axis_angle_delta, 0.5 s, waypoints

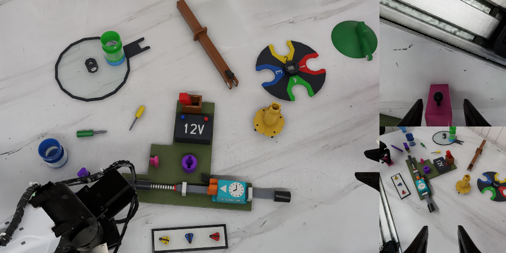R 198 -280 224, 41 68 -61, 85 -52 0, 37. L 112 185 34, -1 2 -100, -37 93 2, 49. Camera -10 16 853, 41 -1 -91, -1 -100 1

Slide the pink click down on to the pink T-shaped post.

right gripper: 3.8
left position: 0.4 -0.3 0.0; rotation: -0.52 -0.71 0.48 1.1; gripper: 5.0
